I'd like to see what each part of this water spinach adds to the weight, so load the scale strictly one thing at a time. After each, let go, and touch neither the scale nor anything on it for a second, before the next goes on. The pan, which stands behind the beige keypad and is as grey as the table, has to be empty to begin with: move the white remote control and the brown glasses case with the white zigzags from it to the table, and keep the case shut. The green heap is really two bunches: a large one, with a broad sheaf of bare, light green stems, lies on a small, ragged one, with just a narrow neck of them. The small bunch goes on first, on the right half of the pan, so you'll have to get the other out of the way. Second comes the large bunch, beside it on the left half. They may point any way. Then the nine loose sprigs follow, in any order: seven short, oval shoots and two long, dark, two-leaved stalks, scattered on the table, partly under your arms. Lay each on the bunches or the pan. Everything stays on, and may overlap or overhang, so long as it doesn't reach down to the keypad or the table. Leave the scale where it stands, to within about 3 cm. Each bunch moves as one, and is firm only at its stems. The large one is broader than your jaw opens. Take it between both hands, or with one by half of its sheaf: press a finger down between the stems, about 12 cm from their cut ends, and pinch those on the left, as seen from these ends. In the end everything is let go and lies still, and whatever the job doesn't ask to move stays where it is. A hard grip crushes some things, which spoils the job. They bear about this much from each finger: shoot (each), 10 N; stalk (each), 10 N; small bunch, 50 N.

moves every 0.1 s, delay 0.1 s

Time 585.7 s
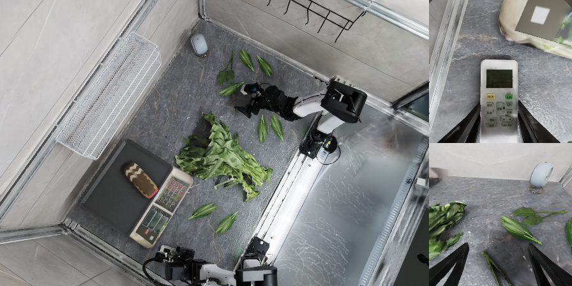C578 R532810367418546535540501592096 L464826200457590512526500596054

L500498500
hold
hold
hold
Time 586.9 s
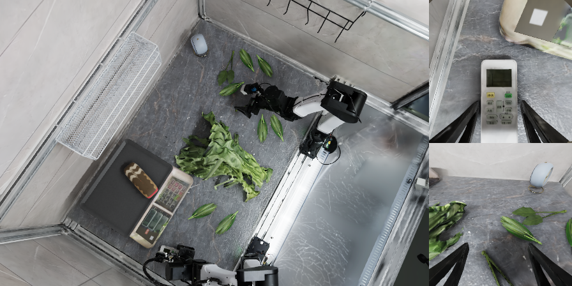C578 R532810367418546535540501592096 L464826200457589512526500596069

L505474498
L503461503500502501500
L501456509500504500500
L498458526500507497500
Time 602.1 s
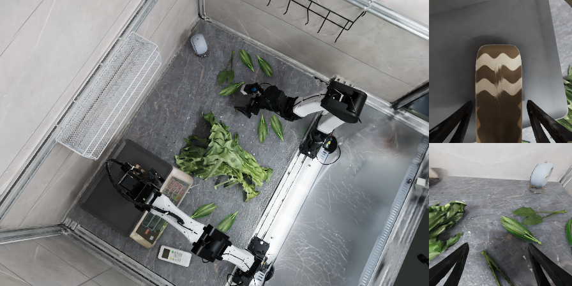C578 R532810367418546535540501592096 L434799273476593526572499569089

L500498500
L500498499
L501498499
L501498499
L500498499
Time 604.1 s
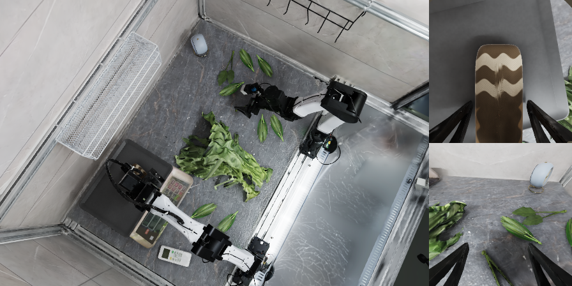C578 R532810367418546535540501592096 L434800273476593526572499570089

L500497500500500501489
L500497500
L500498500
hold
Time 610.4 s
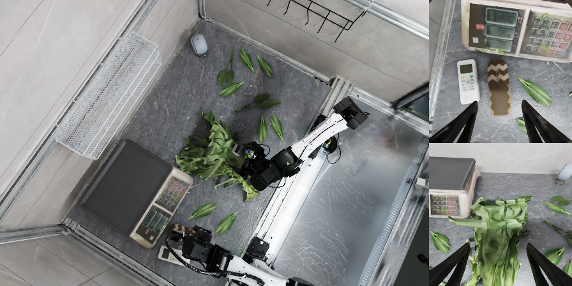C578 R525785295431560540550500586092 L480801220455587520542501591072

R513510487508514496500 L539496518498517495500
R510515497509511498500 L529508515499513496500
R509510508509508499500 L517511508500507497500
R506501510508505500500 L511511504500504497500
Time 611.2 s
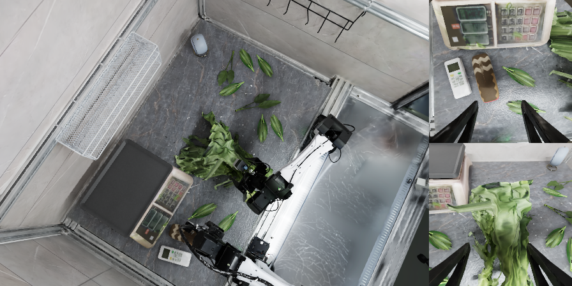C578 R528792286440563550561496579092 L490798225461589525556501583071

R502493506507500501500 L506505502
R502496505505500500500 L504503502
R502500504504500499500 L502502501
R501501503
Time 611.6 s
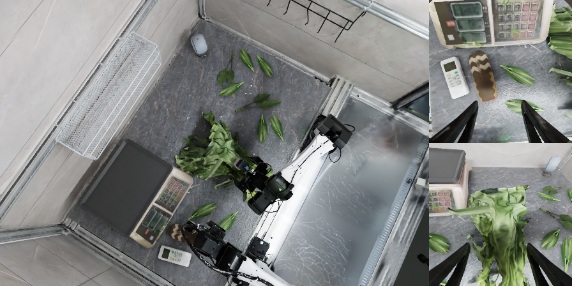C578 R528789287440560553562493578092 L492799226463589526558500582071

R501502501
hold
hold
hold
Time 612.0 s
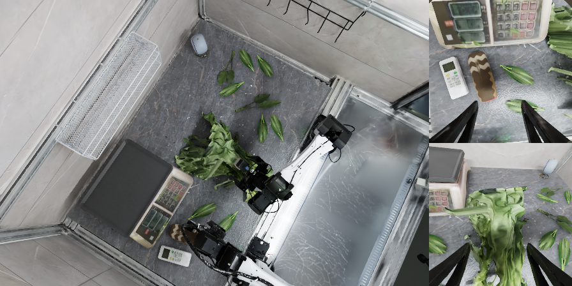C578 R528789288440559554562491578092 L492799226463589526558500581071

R501511500499500502500
R502522502498499504500
R500532504498499506500
R498533505498499507500
R491527503496498509500
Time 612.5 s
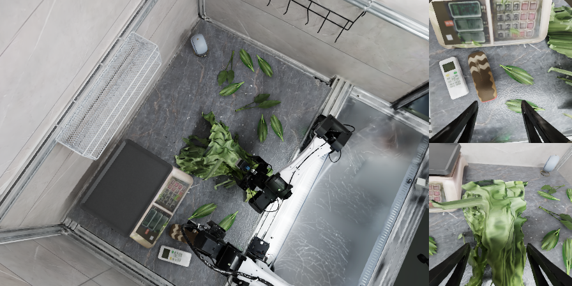C578 R530796289440558555562490578092 L492799226463589526558500581071

R487525503496498509500
R487520503496499507500
R488514502497499506500
R490510503498500505500
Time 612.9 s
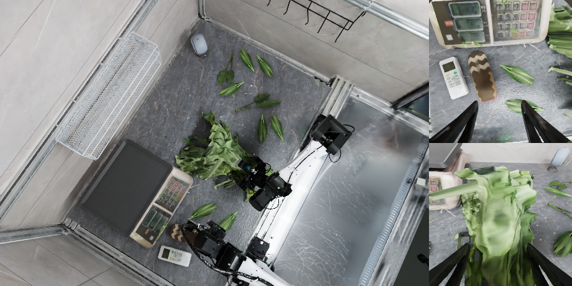C578 R529804290435556552560495580092 L492799226463589526558500581071

R493509504499500503500
R495507504
R496506505
R497506505
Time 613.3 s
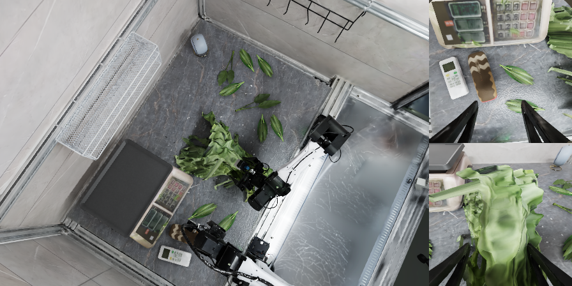C578 R527806289433554551560499580092 L492799226463589526558500581071

R498506505
R498506506500500501460
R498506506500500500460
R497505502498500501460
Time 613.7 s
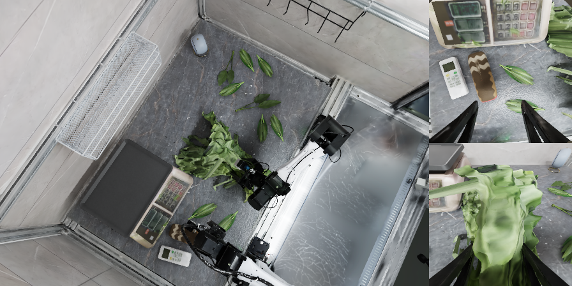C578 R527806290433553552560497580068 L492799226463589526558500581071

R498504501497501500460
R498504501497501500460
R498504501497501500460
R498504501
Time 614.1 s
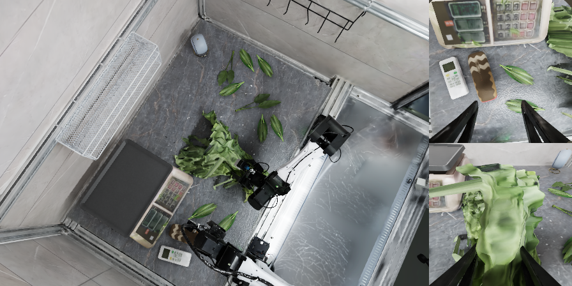C578 R526807290432552552559498580062 L492799226463589526558500581071

R499504501
R499504501
R499504501
R499504501
R499504501
R499504501
R500504501
R500492501
R500480501
R500460501499500500490
R500441501499500501490
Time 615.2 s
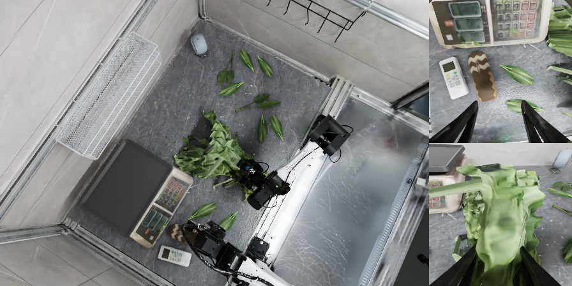C578 R526806291433553552560497580062 L492799226463589526558500581071

R500430501500500504490
R500424501502500508490
R500438503503501509490
R502454504504501507490
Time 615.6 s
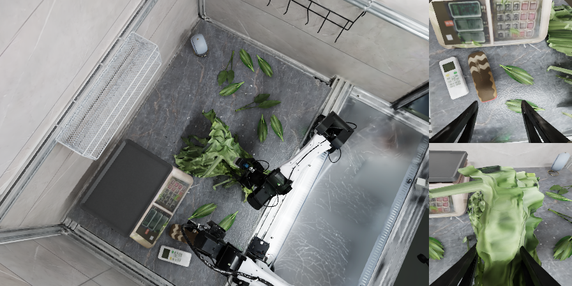C578 R525797290434556550559499580062 L492799226463589526558500581071

R502464505505501507490
R501466505504501507490
R499465503503501509490
R498465503503501509490
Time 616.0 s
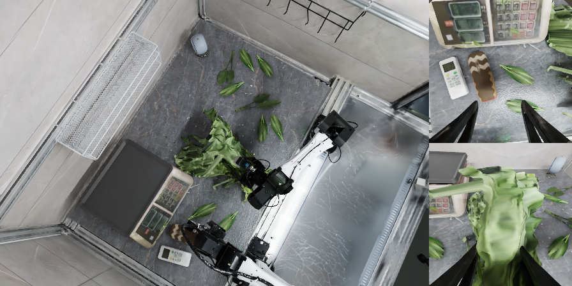C578 R526794290435556551559496580062 L492799226463589526558500581071

R498466503503501509490
R498471503503501509490
R499481503504501506490
R500492502504501503490
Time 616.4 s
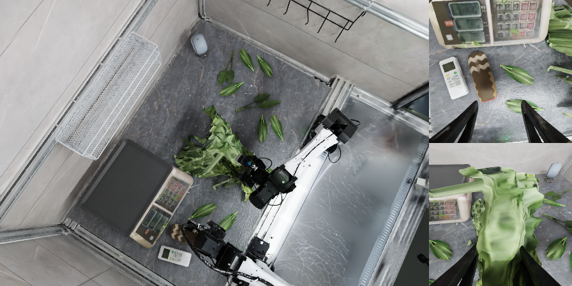C578 R526787291432552551560501580062 L492799226463589526558500581071

R500499501503500501490
R499502500
R499503500
R499504499
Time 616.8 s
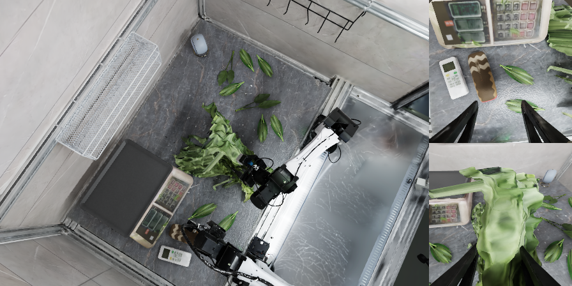C578 R526784291431549553560500580062 L492799226463589526558500581071

R499504499
R499504499
R500504499
R500504500
R500504500
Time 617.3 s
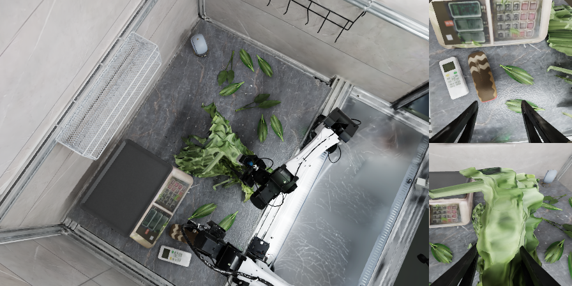C578 R525784291430549552560500580062 L492799226463589526558500581071

R501505500
R501505501
R501505501
R501504501
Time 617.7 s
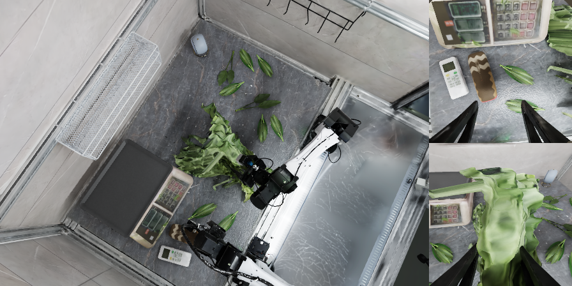C578 R525784291430549552560500580062 L492799226463589526558500581071

R501503501
R501503500
R501503500
R500502500
hold
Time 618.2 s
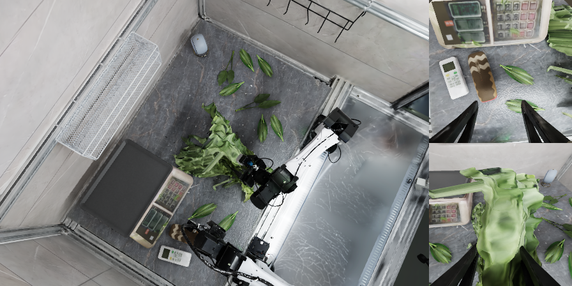C578 R526785291431549552560500580061 L492799226463589526558500581071

R497496506501500499490
R493490511501500498490
R485490524502500497490
R478490535502500496490
R471494546502499495490
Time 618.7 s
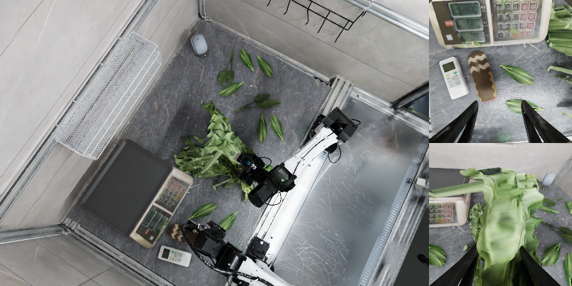C578 R523785295432549555560494580061 L492799226463589526558500581071

R468497550503497493490
R464501549503494493490
R460503547503493493490
R458507545504491494490
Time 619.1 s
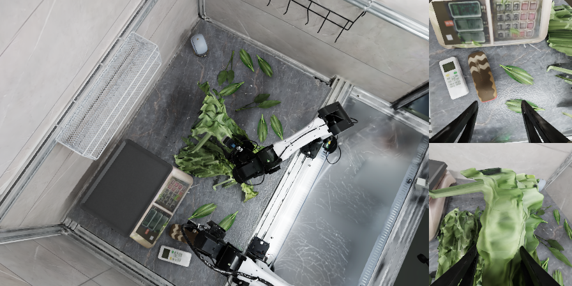C578 R515789315440551562562480576061 L492799226463589526558500581071

R455511543505491495490
R454520539505490495490
R454525535505490496490
R457524529503490499490
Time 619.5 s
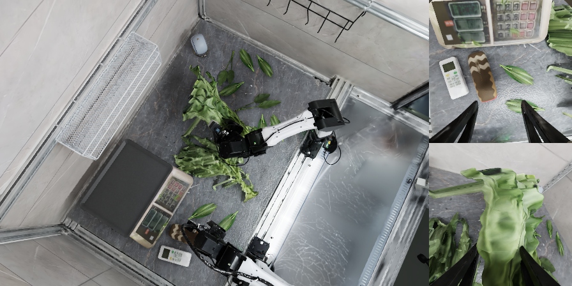C578 R507795334446551567558464573061 L492799226463589526558500581071

R458520526501490502490
R461517519499491506490
R463516515498492508490
R468516507496493510490
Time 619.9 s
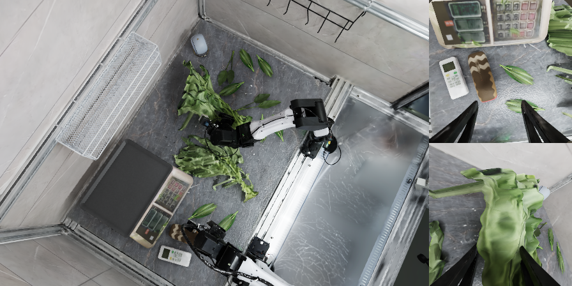C578 R500808345450552569551453572061 L492799226463589526558500581071

R471516501495493511490
R475512496494494512490
R477508494494495513490
R478502494493495514490
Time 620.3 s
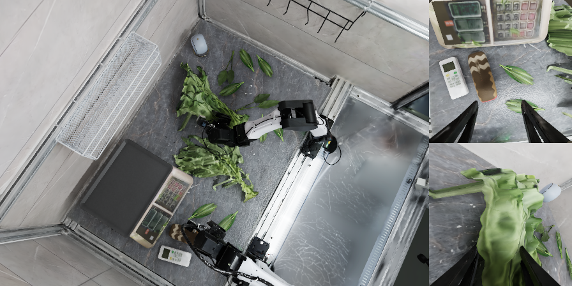C578 R498818348449552569548451573061 L492799226463589526558500581071

R479500495493495513490
R482498495494495511490
R482497495494496510490
R483497495493496509490
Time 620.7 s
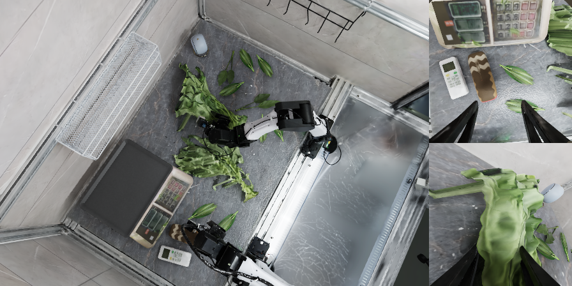C578 R497819348447550569549452573061 L492799226463589526558500581071

R484496495493496509490
R484496495493496509490
R484496495493496509490
R484496495493496508490
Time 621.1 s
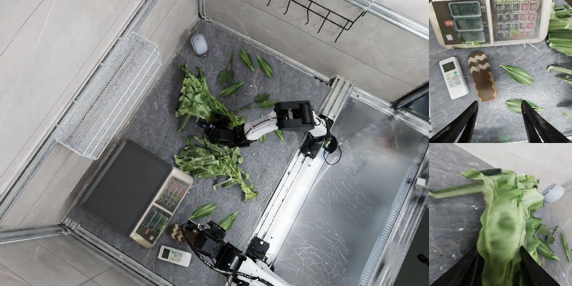C578 R497819348447550569549452573061 L492799226463589526558500581071

R486497494493496507490
R487497493494496506490
R489498493495496505490
R491498493496497504490
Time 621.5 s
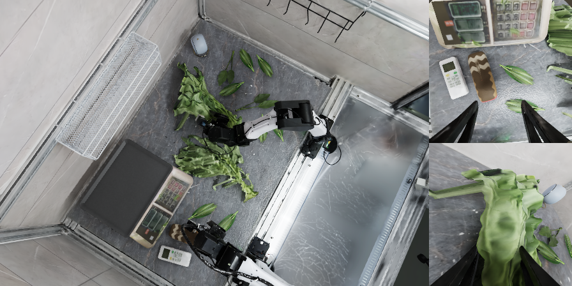C578 R495819348444549567550456574061 L492799226463589526558500581071

R493499493496498503490
R495500494497498502490
R496500496498499502490
R497500497
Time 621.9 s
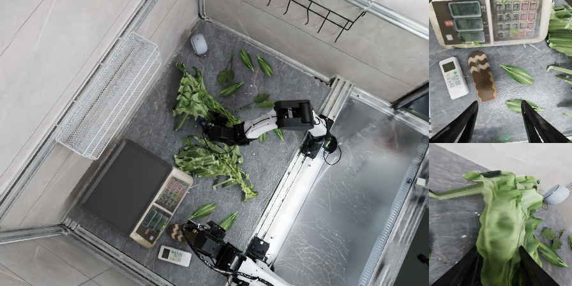C578 R494818348443549566550458576060 L492799226463589526558500581071

R498499498
R498499498
R499499498
hold
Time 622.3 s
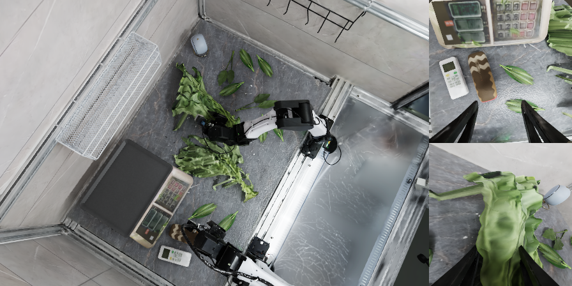C578 R493818348442549565551459576060 L492799226463589526558500581071

hold
hold
hold
R501501499500500499525
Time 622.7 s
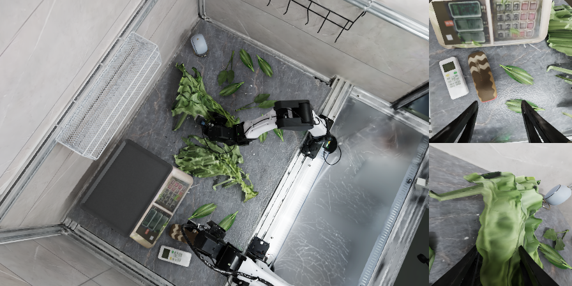C578 R493818348441549565551460576059 L492799226463589526558500581071

R501501499500500499525
R501501500501500498521
R508506504503501494500
R511508506504501492500
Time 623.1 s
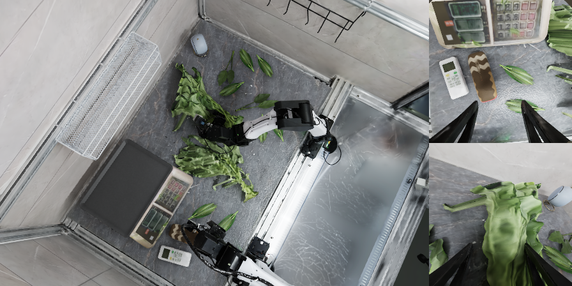C578 R490816346438548562553467578083 L492799226463589526558500581071

R511508506504501492500
R510508505504501493500
R509506505504501494500
R508505505503501496500 L508499512
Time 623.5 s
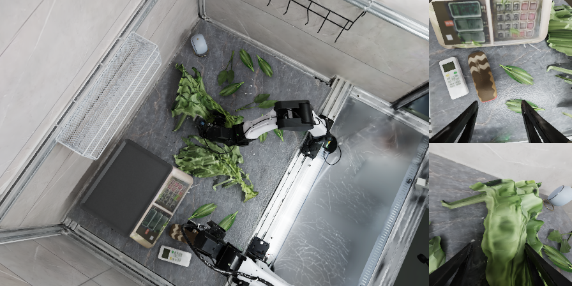C578 R491817346439549563551464578083 L492799226463589526558500581071

R506504504502501497500 L517498524500501500500
R509492495 L529496542501502501500
R511479485 L533495549501500501500
R514468480498501499500 L537494558501499501500
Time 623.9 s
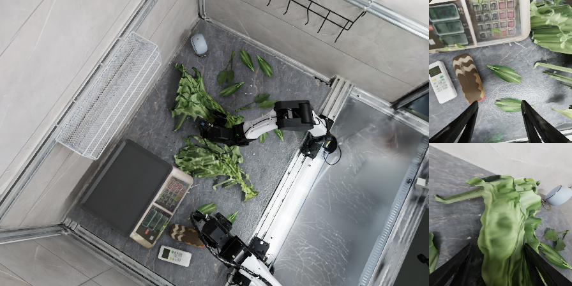C578 R493818347442550564550459576083 L500800236466589530566500575071

R515456477495502502500 L535491564502496502500
R524456493491504504500 L533488568504495504495
R534463509488506503500 L532490568505494504495
R550476528483509501500 L527492562506494505500
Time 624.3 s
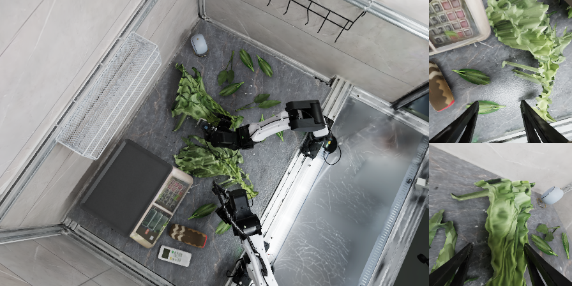C578 R498809341443553563549460578083 L516801257470591530573502568068

R561487541478510498500 L523495556506494504500
R567496551472513496494 L515501544505494504500
R569500551468514496494 L510505536504495503500
R568505548465515495493 L502502522503496503500
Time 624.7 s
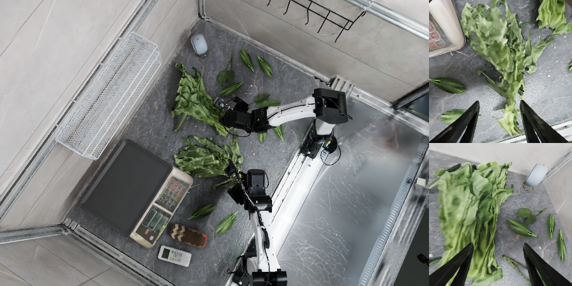C578 R518803358454565561560473575079 L526802273468589532573501568066

R569511544464515493500 L499498513502497502500
R568515541464515492494 L496493507502497502500
R567515540465515491500 L497493505502498502500
R560509539468514493500 L497494504501498503500
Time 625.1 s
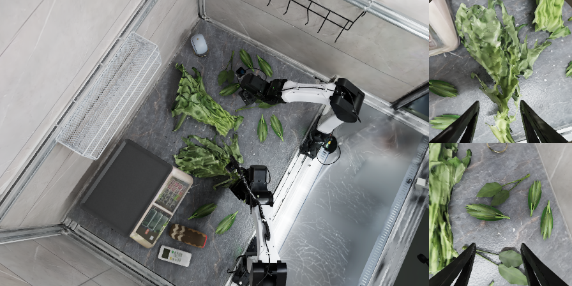C578 R543807379474585546576489564072 L527803277467588533572500570066

R553506540472512495500 L497495503500498503500
R545512534476508495500 L497496503
R540516528480505495500 L498499500
R528516519485502497500 L499502497
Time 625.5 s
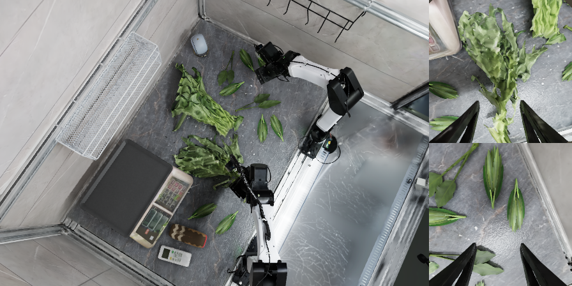C578 R563810397489595528588496548071 L526802278465587535571500571066

R519514516489500499500 L500502496
R507507507493498501500 L501502497
R498501502495498503500 L501502498
R494495499497498504500
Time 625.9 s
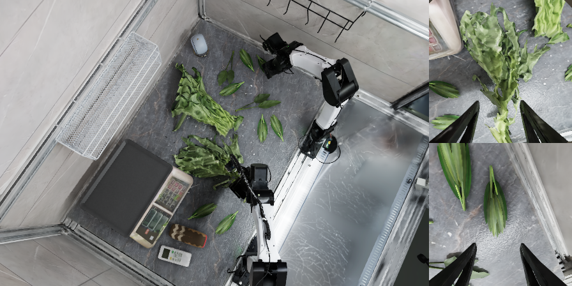C578 R571816402495598519589496545071 L526802278464587533570502571066

R492494499497498504500
R493495499498499504500
R494495499498499504500
R495497499498499503500
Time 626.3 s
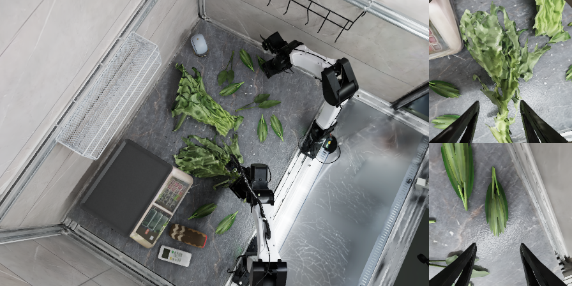C578 R571816402494598518589497546071 L526802278464587533570502571066

R497498499
R499498500
hold
hold
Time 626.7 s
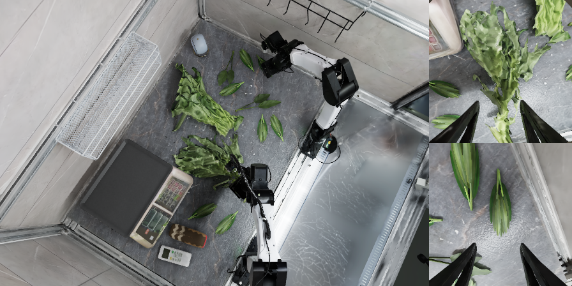C578 R569815402491598517588500547071 L526802278464587533570502571066

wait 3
L499508501
L499517502
L498525503
L496531502
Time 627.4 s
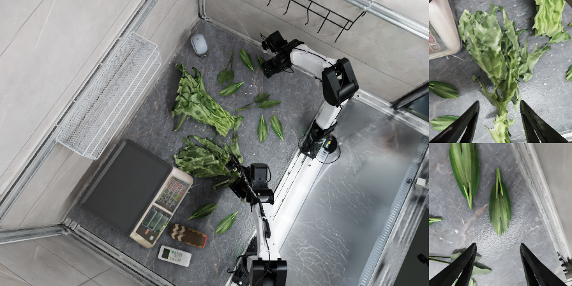C578 R570815401491598516588500547071 L526804278464587533570502571066

L495532502
L495530505
L495524505
L495519504
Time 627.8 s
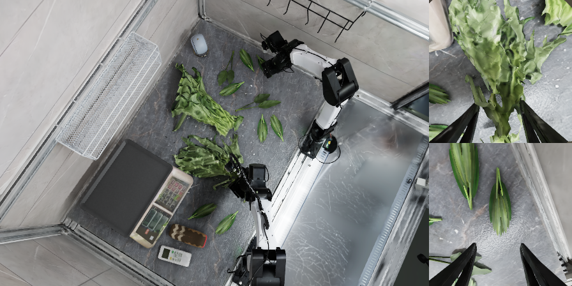C578 R570815401491598516588500547071 L526813279464588531570504571066

L496513503
L496511501
L497509500
L497509498
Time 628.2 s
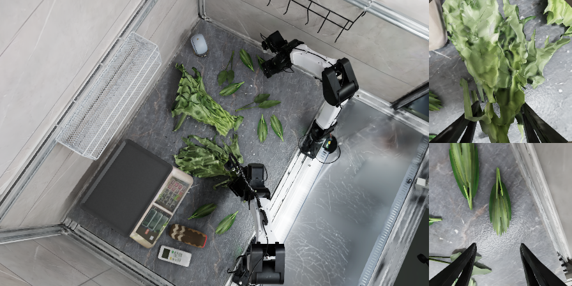C578 R570815401491598516588500547071 L525816280464587533570502571066

L498508497
L498508496
L498508495499500499492
L498508495499500499492
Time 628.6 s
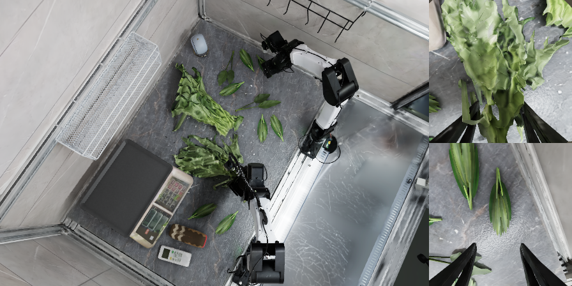C578 R570815401491598516588500547071 L525816281464587534570502571065

L498506496499501499485
L499504499500501499485
L500501500500501499485
L501500501500500499485
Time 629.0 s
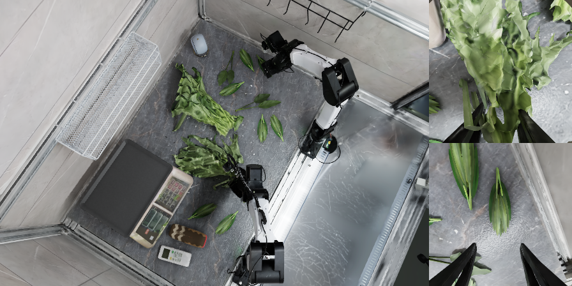C578 R570815402492598516588500547071 L524818279464587533570502571045

L501500500500500499485
L500500499500500500485
L500500499500500500488
L500500499500500500492
